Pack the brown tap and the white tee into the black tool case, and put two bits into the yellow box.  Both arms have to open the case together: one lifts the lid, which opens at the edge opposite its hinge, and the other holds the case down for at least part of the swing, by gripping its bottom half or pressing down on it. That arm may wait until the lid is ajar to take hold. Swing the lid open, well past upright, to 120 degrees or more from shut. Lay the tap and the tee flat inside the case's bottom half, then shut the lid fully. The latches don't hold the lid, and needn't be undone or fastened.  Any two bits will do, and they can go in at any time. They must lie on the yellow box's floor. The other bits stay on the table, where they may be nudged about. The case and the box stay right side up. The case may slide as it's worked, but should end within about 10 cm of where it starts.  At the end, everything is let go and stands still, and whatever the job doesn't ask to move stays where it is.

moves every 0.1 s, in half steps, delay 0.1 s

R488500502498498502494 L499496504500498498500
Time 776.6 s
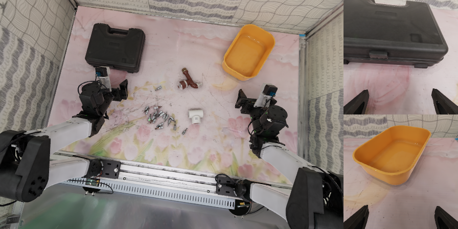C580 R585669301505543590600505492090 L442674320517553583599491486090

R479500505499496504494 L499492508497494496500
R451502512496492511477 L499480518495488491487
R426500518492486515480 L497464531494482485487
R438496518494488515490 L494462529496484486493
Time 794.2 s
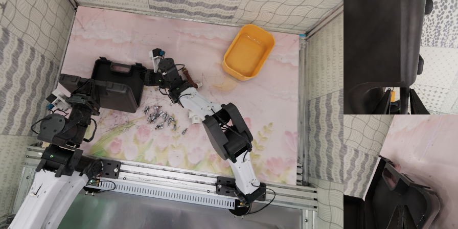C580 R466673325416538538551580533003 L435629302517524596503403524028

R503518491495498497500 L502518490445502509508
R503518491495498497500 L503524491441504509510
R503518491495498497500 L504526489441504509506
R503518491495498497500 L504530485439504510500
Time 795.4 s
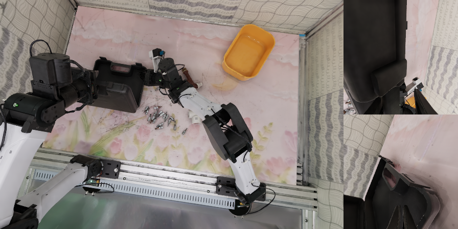C580 R466673325416538538551580533003 L437632307510583555514444582041

R503518491495498497500 L494514460455500507500
R503518491495498497500 L491510457464498506492
R503518491495498497500 L491508453472498504492
R503518491495498497500 L485504429486496502491
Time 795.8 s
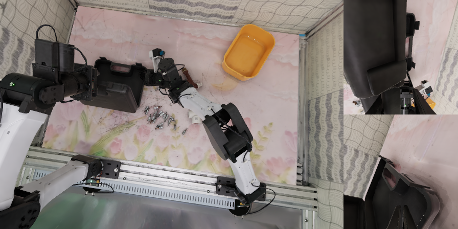C580 R466673325416538538551580533003 L437634306508590543515457589034

R503518491495498497500 L480498412496496501495
R503518491495498497500 L473500391504494499500
R503518491495498497500 L470504385506494501500
R503518491495498497500 L472512395504494501500
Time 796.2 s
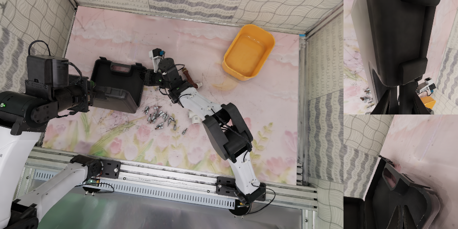C580 R466673325416538538551580533003 L434632294509587549512450586029

R503518491495498497500 L472528401501494504500
R503518491495498497500 L474538409499494504500
R503518491495498497500 L477542415497496505500
R503518491495498497500 L477536429495496505500
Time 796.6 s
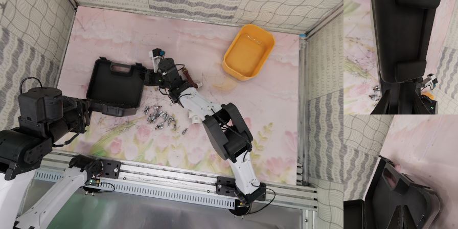C580 R466673325416538538551580533003 L432635282509583555510444582029

R503518491495498497500 L480532438493496505500
R503518491495498497500 L484530450493498505500
R503518491495498497500 L485530454493498505500
R503518491495498497500 L486526460493498505500
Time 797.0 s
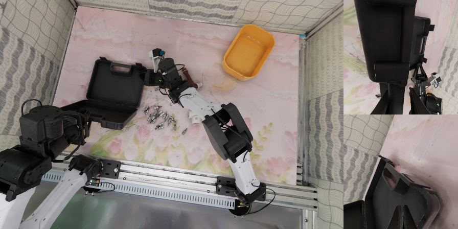C580 R466673325416538538551580533003 L430637275510582557510442581029

R503518491495498497500 L486524464493498505500
R503518491495498497500 L487522466493498505500
R503518491495498497500 L487518470493498505500
R503518491495498497500 L493516471494504503500
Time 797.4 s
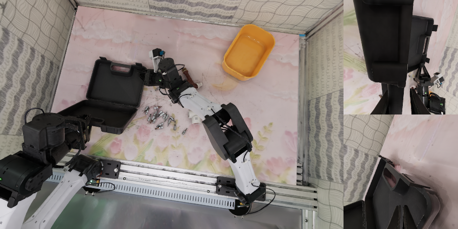C580 R466673325416538538551580533003 L430639272509581557510442581029

R503518491495498497500 L500516474496508503500
R503518491495498497500 L500514476496508503500
R503518491495498497500 L501512480494508503500
R503518491495498497500 L498510484494504503500
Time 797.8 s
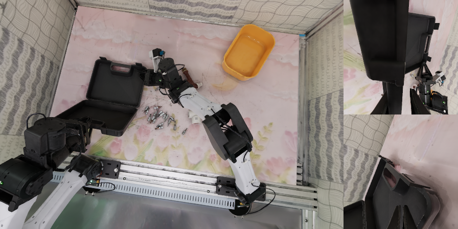C580 R466673325416538538551580533003 L430640271511581558511441580029

R503518491495498497500 L498508484494504503500
R503518491495498497500 L498508484494504503500
R503518491495498497500 L498508484494504503500
R503518491495498497500 L498508484494504503500
R503518491495498497500 L498508488494504503500
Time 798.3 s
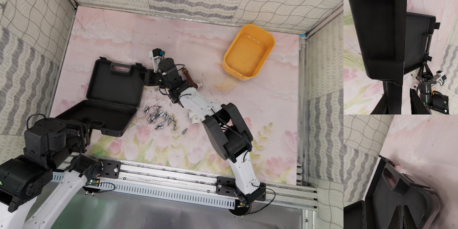C580 R466673325416538538551580533003 L430641270511581557512442581029

R503518491495498497500 L499506492
R503518491495498497500 L499502496
R503518491495498497500
R503518491495498497500
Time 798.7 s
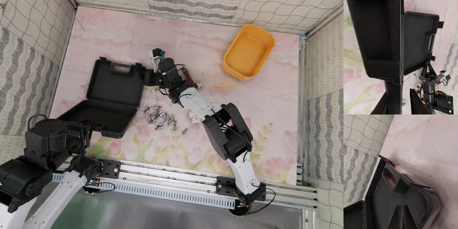C580 R466673325416538538551580533003 L430642269511583555514444581029

R503518491495498497500
R503518491495498497500
R503518491495498497500 L510488513504504497500
R503518491495498497500 L518480524506510497500
R503518491495498497500 L523466547500510498500
R503518491495498497500 L525450569498506498500
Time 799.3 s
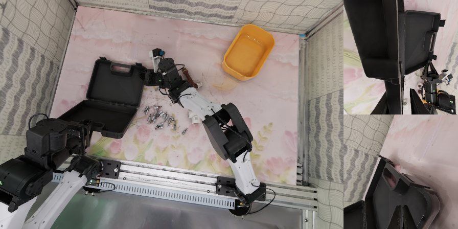C580 R466673325416538538551580533003 L431641270512584553517446582029

R503518491495498497500 L526444591492504499500
R503518491495498497500 L528446599488502500500
R503518491495498497500 L520460578494502499500
R503514493495498497500 L518468576498500498500
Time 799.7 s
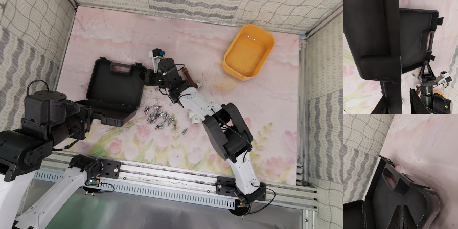C580 R466673325416538538551580533003 L434635283509590543518456588029

R503510493495498497500 L512476567498498498500
R503506493495498497500 L511470571500498498500
R501502496 L510472561
R501494496 L506482552504498499500
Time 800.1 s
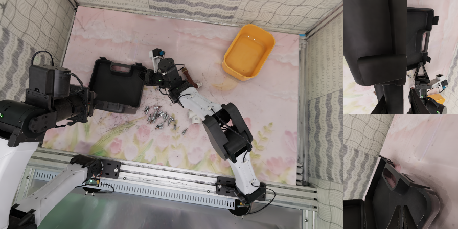C580 R466673325416538538551580532003 L436634292510592539518460590029

R502488498 L504484542
R502484498 L503484544506496499500
R502480498 L502484542506496499500
R502478498 L502484538506496499500
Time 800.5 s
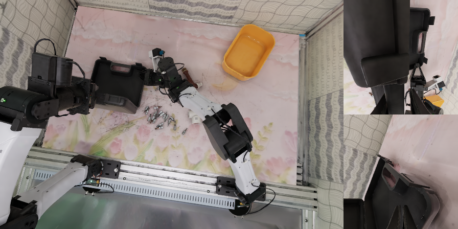C580 R466673325416540537552580531003 L437633296509592538518461590029

R500474498 L502486536506496501500
R500470498 L501486532506496501500
R500466500 L499488533506496501500
R500460500 L497492531504494501500
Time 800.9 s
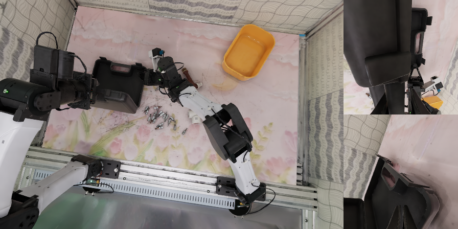C580 R466674325417541537552580530003 L438633299509592537518462591029

R500460500 L496492527504494501500
R500462500 L495490523504494501500
R500462500 L495490517504494501500
R500460500 L494490515506494501500
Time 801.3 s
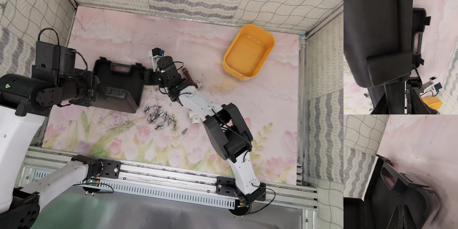C580 R466674325417542536553579530003 L438633301509592537518462591029

R500462500 L494490513506494501500
R500462500 L494490513506494501500
R500460500 L494490513504496501500
R500462502 L494492513504496501500
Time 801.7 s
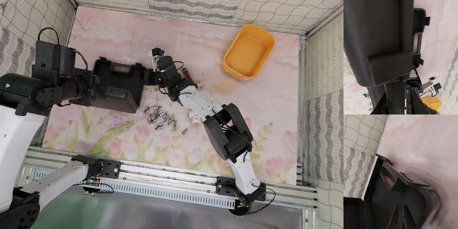C580 R466674325417543536554579529003 L438633301509592538517461591029

R499464504505500505500 L495494509
R497464507507500505500 L496500503
R497464509509500507500 L498500500
R495464509509500507500
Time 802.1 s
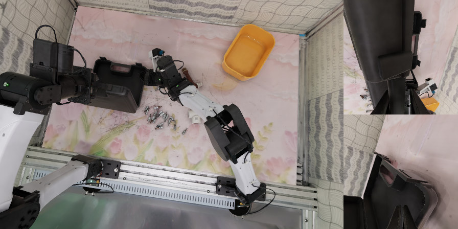C580 R466674324418545535555579527003 L437632303508592539516460590029

R496466511509500507500
R496468511509500507500
R495474509507500507500
R497480509507500505500
